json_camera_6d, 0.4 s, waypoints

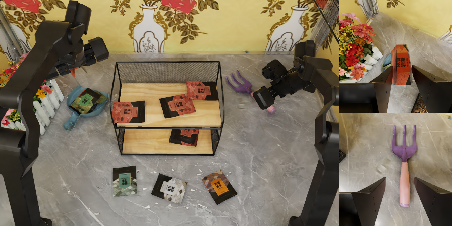R 320 -65 957, -33 19 93, 80 -47 38, 50. L -281 -143 846, -27 9 96, 87 -41 28, 29. Camera 812, 1 -58 -82
{"right": {"position": [0.320, -0.065, 0.957], "rotation": [-0.509, -0.861, -0.008, 0.795, -0.474, 0.378], "gripper": 0.050}, "left": {"position": [-0.281, -0.143, 0.846], "rotation": [-0.413, -0.910, -0.032, 0.871, -0.405, 0.279], "gripper": 0.029}}

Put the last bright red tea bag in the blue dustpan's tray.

{"right": {"position": [0.320, -0.065, 0.958], "rotation": [-0.515, -0.857, -0.013, 0.790, -0.480, 0.380], "gripper": 0.049}, "left": {"position": [-0.287, -0.079, 0.933], "rotation": [-0.721, -0.691, -0.042, 0.600, -0.654, 0.461], "gripper": 0.000}}
